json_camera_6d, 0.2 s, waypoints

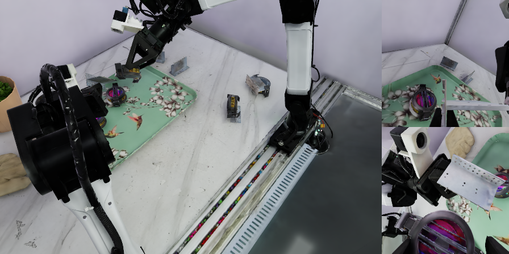R -153 -155 732, -64 76 -10, -19 -3 98, 70. L -247 -103 754, 14 -69 71, 93 -15 -34, 2. Camera 648, 1 -66 -75
{"right": {"position": [-0.153, -0.155, 0.732], "rotation": [-0.740, -0.651, -0.168, -0.194, -0.033, 0.981], "gripper": 0.070}, "left": {"position": [-0.247, -0.103, 0.754], "rotation": [-0.341, -0.708, -0.618, 0.929, -0.153, -0.337], "gripper": 0.002}}

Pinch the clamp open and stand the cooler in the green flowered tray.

{"right": {"position": [-0.154, -0.159, 0.756], "rotation": [-0.744, -0.626, -0.234, -0.201, -0.124, 0.972], "gripper": 0.029}, "left": {"position": [-0.241, -0.090, 0.758], "rotation": [-0.429, -0.746, -0.509, 0.888, -0.247, -0.388], "gripper": 0.000}}
